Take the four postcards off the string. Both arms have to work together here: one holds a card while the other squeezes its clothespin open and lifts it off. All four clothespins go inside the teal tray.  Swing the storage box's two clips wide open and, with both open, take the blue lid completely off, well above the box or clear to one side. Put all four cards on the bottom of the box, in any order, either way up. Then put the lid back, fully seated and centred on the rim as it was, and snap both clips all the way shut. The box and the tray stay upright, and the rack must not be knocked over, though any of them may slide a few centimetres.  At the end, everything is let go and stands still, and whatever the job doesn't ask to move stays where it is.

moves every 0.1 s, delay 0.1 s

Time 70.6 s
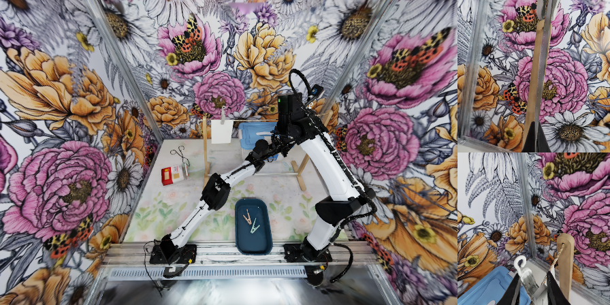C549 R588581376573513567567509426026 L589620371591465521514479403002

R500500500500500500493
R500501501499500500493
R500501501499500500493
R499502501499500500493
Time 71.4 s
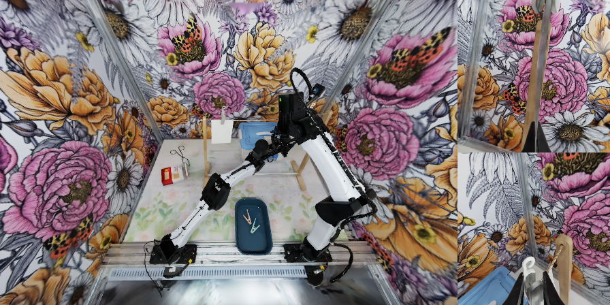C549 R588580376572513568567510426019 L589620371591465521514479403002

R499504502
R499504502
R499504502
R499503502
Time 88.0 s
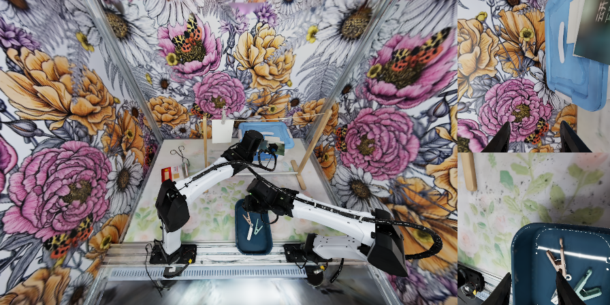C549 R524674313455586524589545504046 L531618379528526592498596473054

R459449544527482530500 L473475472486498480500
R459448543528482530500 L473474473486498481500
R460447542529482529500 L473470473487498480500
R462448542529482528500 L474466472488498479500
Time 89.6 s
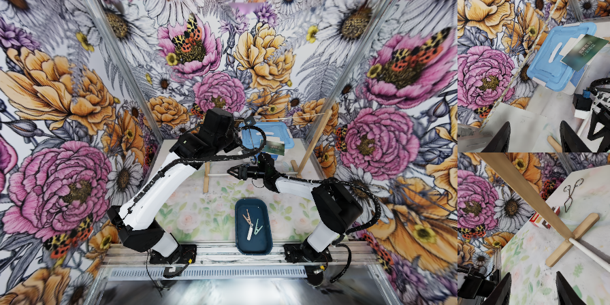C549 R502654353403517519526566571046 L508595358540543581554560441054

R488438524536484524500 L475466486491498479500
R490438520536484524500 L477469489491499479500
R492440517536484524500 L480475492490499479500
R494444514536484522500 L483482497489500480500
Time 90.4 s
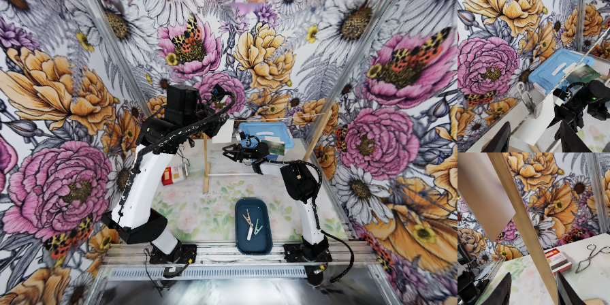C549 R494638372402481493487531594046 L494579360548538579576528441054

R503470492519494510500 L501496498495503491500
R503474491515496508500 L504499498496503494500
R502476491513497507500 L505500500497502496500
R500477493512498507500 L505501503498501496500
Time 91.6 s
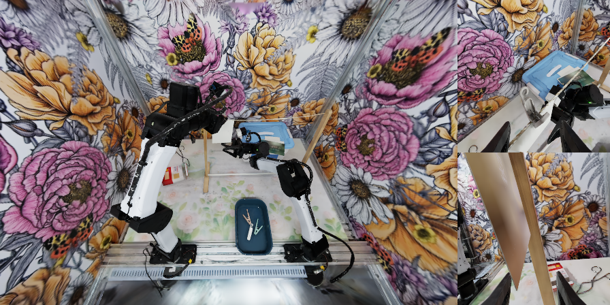C549 R494630372405474483478517596046 L496581364551540576577517439054

R501488496508500505500 L500492496502501497500
R501491496506500504500 L499492497502500497500
R500495497503500502500 L498493497
R500498499 L497494497
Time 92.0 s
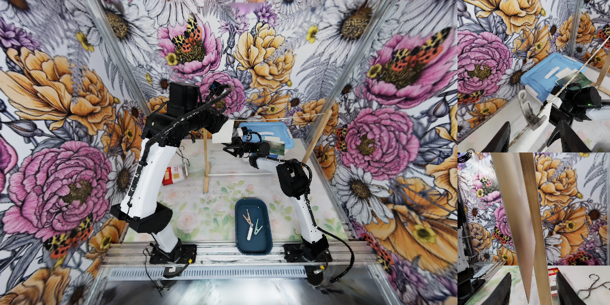C549 R494627371406472481478510597046 L497580364553539575577516438054

L497496497
L498498498
hold
hold
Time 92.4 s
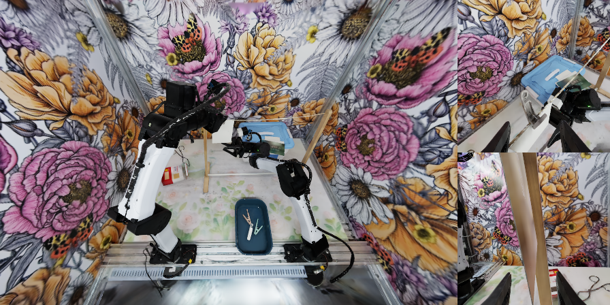C549 R494626370406472481477509597046 L496579363553537576577516438054

L501503501
L501503501
L500502500
hold
hold
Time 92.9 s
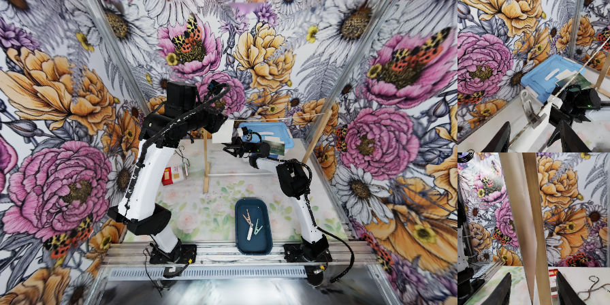C549 R494626370406472481477509597046 L496579363553538576577516438054

hold
R498495500500500501500 L503502504
R497490500 L505504508
R496485499501499502500 L508506512
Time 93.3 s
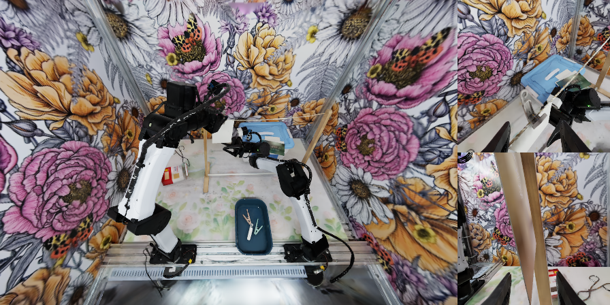C549 R494626371406471481478509597046 L496579363553537576577516438054

R495484499500498503500 L510509515
R496485498500498503500 L512512518
R496490499 L512515519
R498497500 L510513515
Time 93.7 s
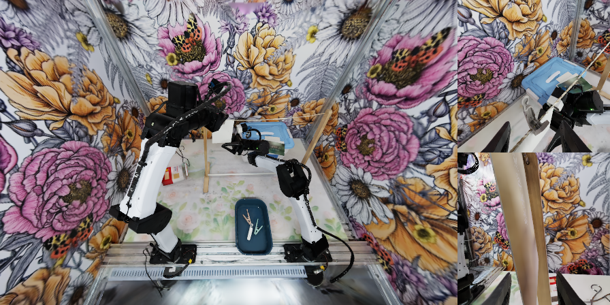C549 R492620370407469479476507597046 L497579365553536577577516439054

R498497500499499501500 L509511513
R498495500 L509510512
R498494500499499502500 L510512514
R497494499 L511514515
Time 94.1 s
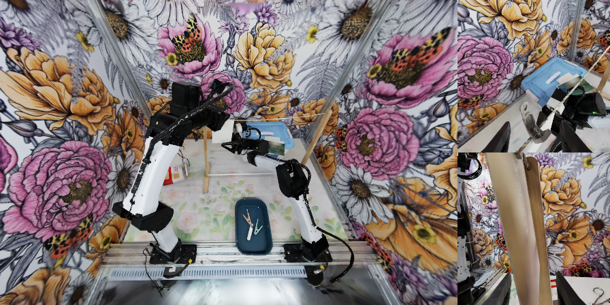C549 R492618370408468479475508597046 L498580367554536577577516439054

R498496500 L509514514
L507513511
L506511509
L505510508
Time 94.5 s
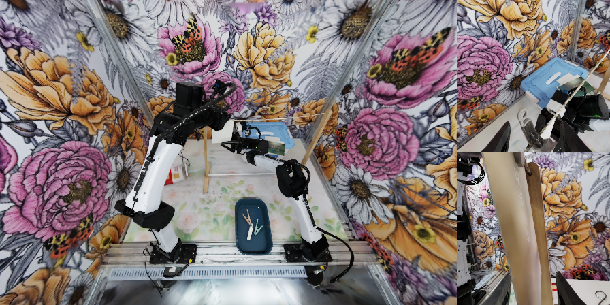C549 R491617369408467478474508596046 L500581369554536576577516438054

L505509508
L505509508
L505508507
L503505504
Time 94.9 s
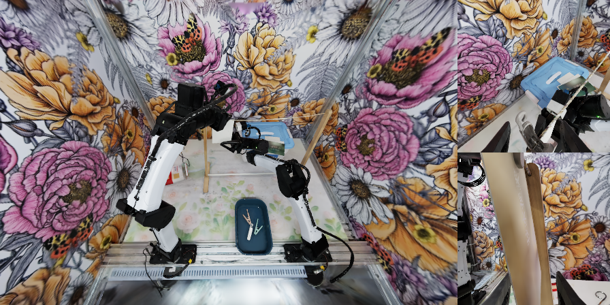C549 R491617370408466478474508596046 L500583370553537576577516438054

hold
L499496498
L499495498
L499496498
L499496498
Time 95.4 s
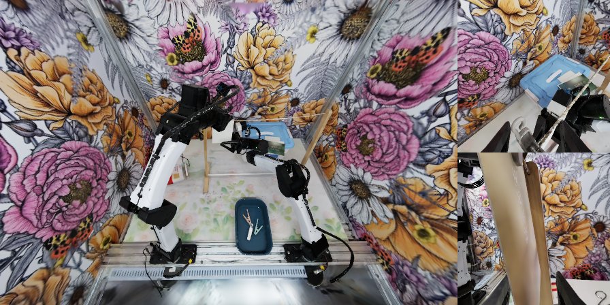C549 R491617370408467478474508596046 L501584371553538576577516439054

L499499498
L499499499
hold
L499499499
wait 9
R500500500500499500495 L500499499500500500495
R500500500500499500495 L500499499500500500495
R500500500500499500493 L499499499500500500493
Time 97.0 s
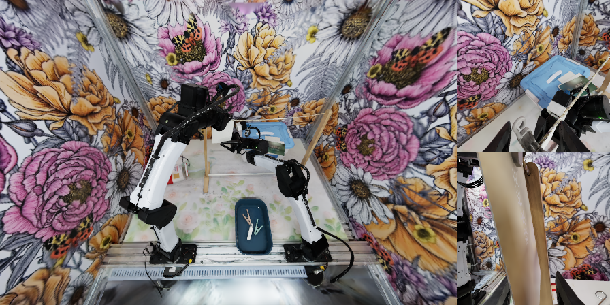C549 R491617370408466478474508596043 L501584371553538576577516439051

R500501499500500500493 L499499499500500500493
R500501499501500500493 L500499499500500500493
R500501499501500500493 L500499499500500500495
R500501499501500500493
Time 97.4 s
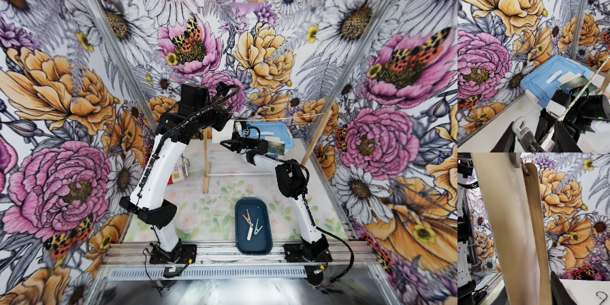C549 R491617370408466478474509596033 L501584371553538576577516439041

R501501499501500500493
R500501499501500500493
R500501499501500500493
R500501500500500500493
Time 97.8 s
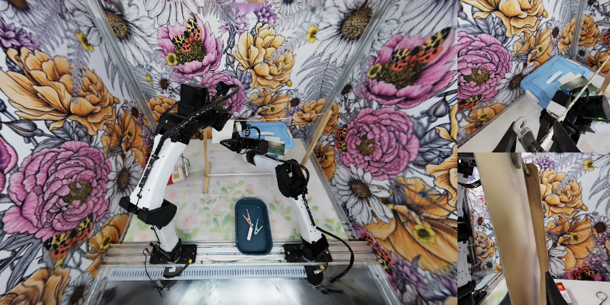C549 R491617370409466478474508596023 L501583371553537576577516439040

R500501500500500500493
R500501500500500500493
R500501500500500500494
R500501500500500499495
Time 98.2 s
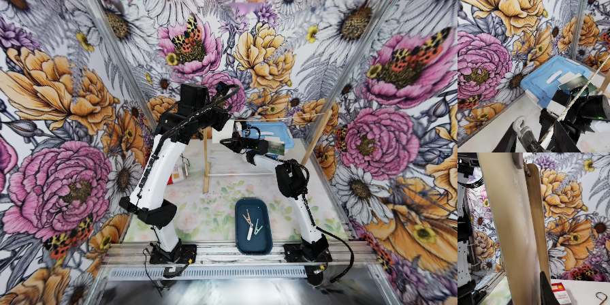C549 R491617370409466478474508596013 L501583371553538576577516439040

R500501500500500499495
R500502500500500499495
R500502500500500499495
hold
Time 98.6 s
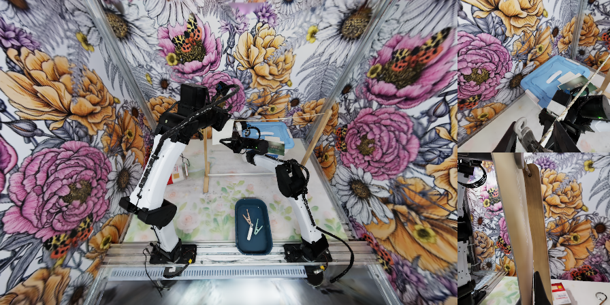C549 R491617370409466478474507596002 L501583371553538576577516439040

hold
hold
hold
R500501500499500499507
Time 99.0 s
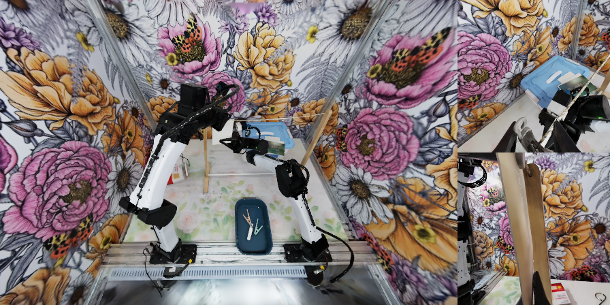C549 R491617370409466478474507596002 L501583371553538576577516439040

hold
hold
hold
hold
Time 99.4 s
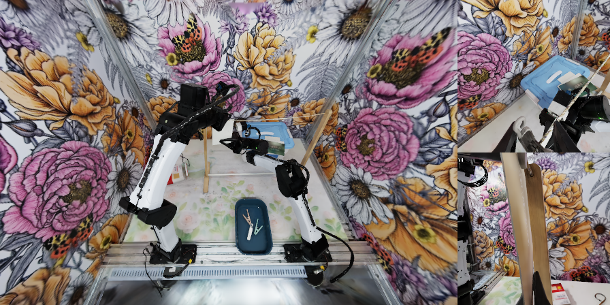C549 R491617369409466478474506596002 L501583371553538576577516439040

L500500500500500500495
L500500500500500500495
L500500500500500500493
L500501500500500500493
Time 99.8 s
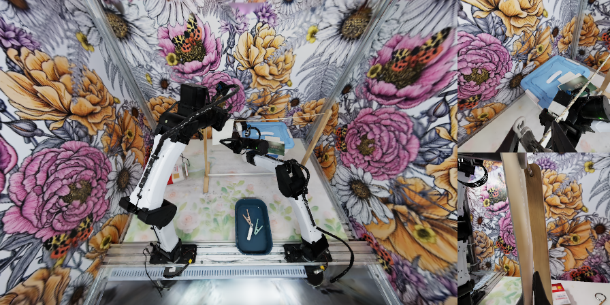C549 R491617369409466478474507596002 L501583371553538576577516439034

L500500500500500500493
L500501500500500500493
L500501500500501501493
L500502500500501501493
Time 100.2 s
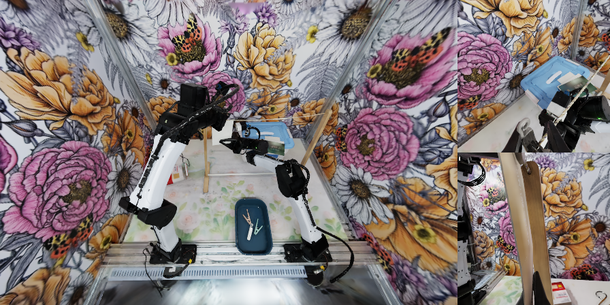C549 R491618370408467478474509596002 L501583371553537576578516439026

R501493499502500503500 L500502500500500501493
R502490498503501504500 L501502500500500501493
R502490499503501504500 L500503500500500501493
R502491499503501504500 L500503501500500501493
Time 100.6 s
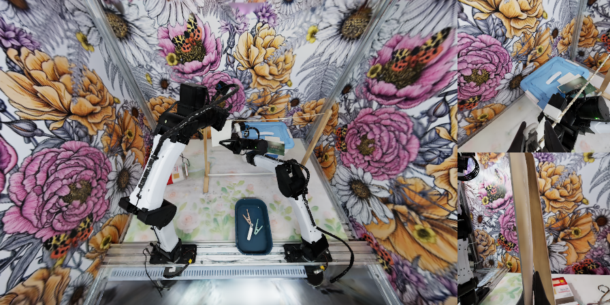C549 R490620370408469478473512596002 L501583371553537576577516439020

R502491499503501504500 L500503501500500501493
R502493500502501503500 L500504501499500501493
R501495501 L500504501499500501507
R500499502 L500503501
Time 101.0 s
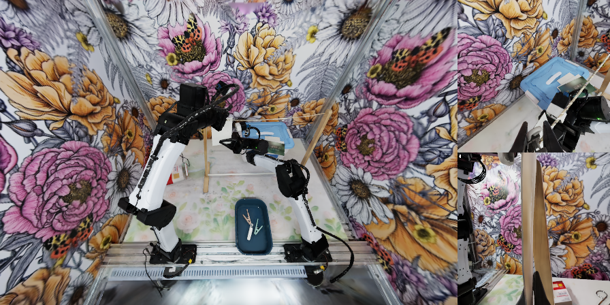C549 R491617369408467477473507596002 L501583370553537576577516439018

L501503501
R499501502 L500503501
R500502501 L500503501
R500502501 L500503501
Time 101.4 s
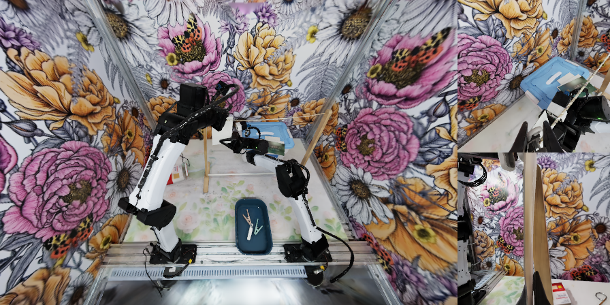C549 R491616369409466477474507596002 L501583370553537576577516439018

R499503501 L501503501
R499503501 L500503501
R499503501 L500503501
R500503501 L501503501
R499503501 L501503501
R499503501 L500503501
R499503501 L500503501
R500503501 L500503501
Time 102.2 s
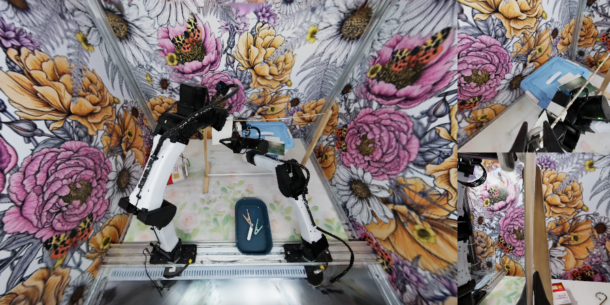C549 R491616369409466478474507596002 L501583370553537576577516438018

R500502501 L501503501
R500502500 L500503501
R499502500 L500503501
R499502500 L500503501
R500502500 L501503501
L501503501
L500502501
L500502501
L500502501
L501502500
L501502500
L500502500
L500502501
L500502501
L500502501
hold
L499501501500494500500
L498500501500487500500
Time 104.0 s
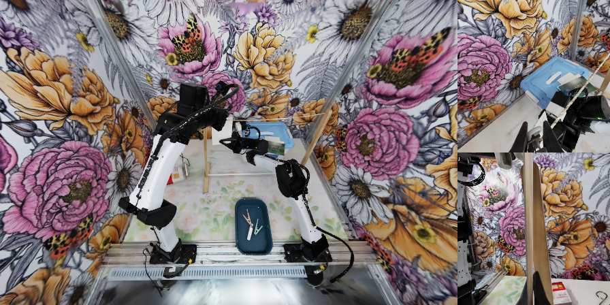C549 R491617370408467478474508596002 L501583370553537576577516439018

L496499502500481500500
L494497502499478499500
L493492501500483497500
L492486500501489497500
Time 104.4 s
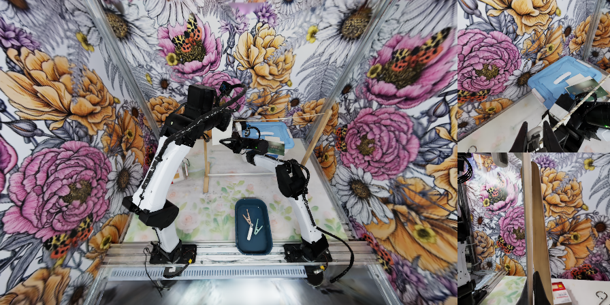C549 R491617370408467478474508596002 L502583371541538583585518451018

L492477499505494495500
L493469498509497494500
L494460496513498492500
L495451496516499490500
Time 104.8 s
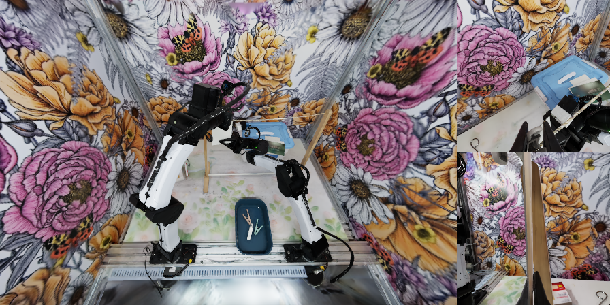C549 R491617370408467478474508596002 L502583372536539585587518455018

L495452496516499490500
L496453495515499491500
L495456494514499491500
L494456494514499492500
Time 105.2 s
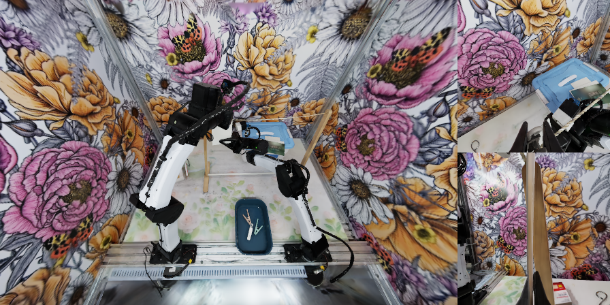C549 R491617370408467478474508596002 L502581372536536586588518456018

L495459494513500492500
L495459494513500492500
L495460494513500492500
L495464493511500493500
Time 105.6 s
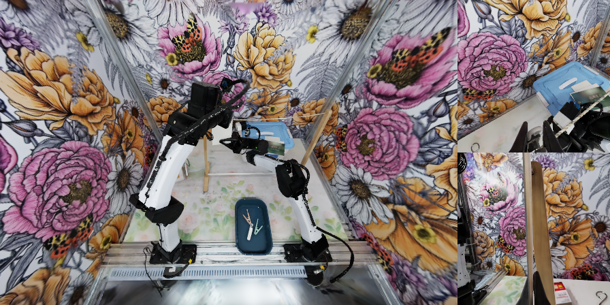C549 R491617370408467478474508596002 L502579372536533587588518457018

L496473494509500495500
L498486497505500497500
L501498502
L503507504
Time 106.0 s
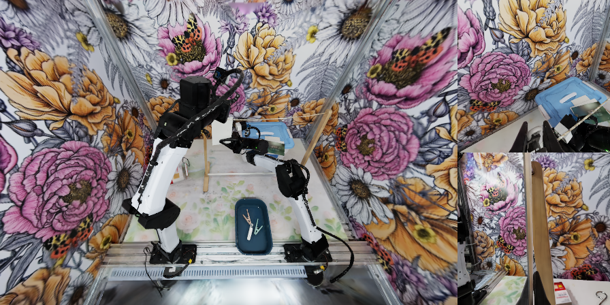C549 R491617370408467478474508596002 L500569370538521590590516459018

L503510505497500502500
L503511504497500502500
L503510504497500502500
L503510503497500502500
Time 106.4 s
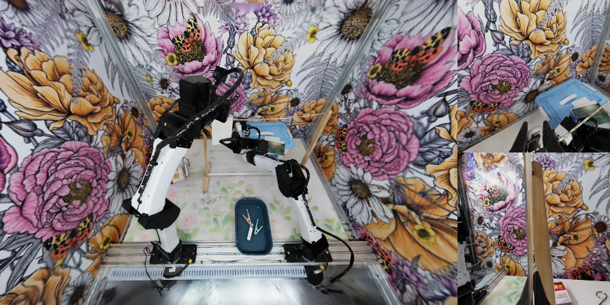C549 R491617370408467478474508596002 L500568370538520590590516459018

L502509503497500502500
L501506501
hold
L499497497
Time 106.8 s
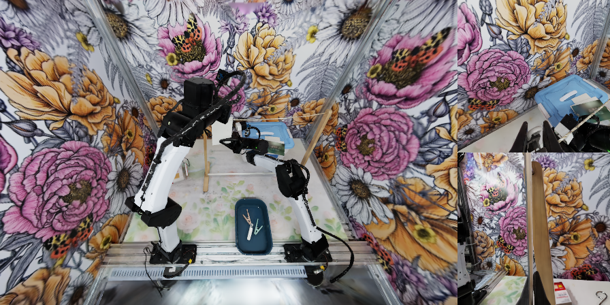C549 R491617370408467478474508596002 L501572371537524590589516458018

L499496498
L499497499
hold
hold
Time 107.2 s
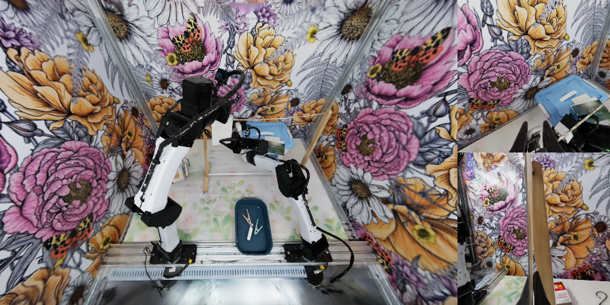C549 R491617369408467478474508596002 L501571371537523590590516459018

hold
R500508501 L500497489
R499515502500501499500 L500493478
R505519507504506496500 L502501472497499499500
R511519512508510494500 L506507466494498498500
R519512515514514492500 L506517468492495497500
R528494516520517492500 L507524474490493496500
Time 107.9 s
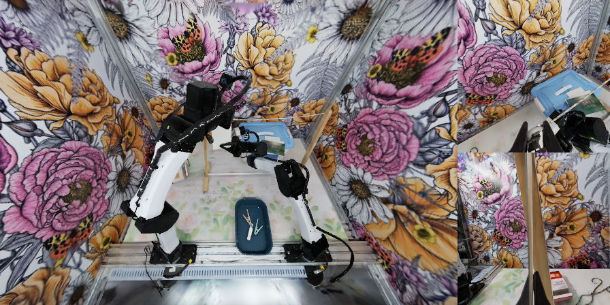C549 R491628372406472482479511597002 L504573364537528588589516457018

R533479513525518493500 L507533479489492496500
R532474511528517492500 L507534482489491495500
R530482510527517491500 L506534482490491494500
R529492511525517489500 L506528481492491492500
